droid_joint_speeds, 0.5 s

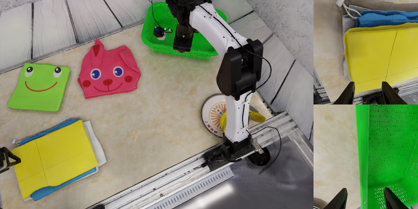R joints 2 121 113 -72 9 -54, 454 -320 137, 20 -15 -97, 79 -56 25, 55. L joints 29 102 83 -80 11 28, 271 418 117, -3 -24 -97, 5 -97 24, 42. Camera 4 2 809, 34 -15 -93, -42 -91 0

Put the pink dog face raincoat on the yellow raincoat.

[0.00, 0.00, 0.00, 0.00, 0.00, 0.00, 0.37, -0.85, -0.06, -0.05, 0.37, -0.07, -1.68, 0.52]
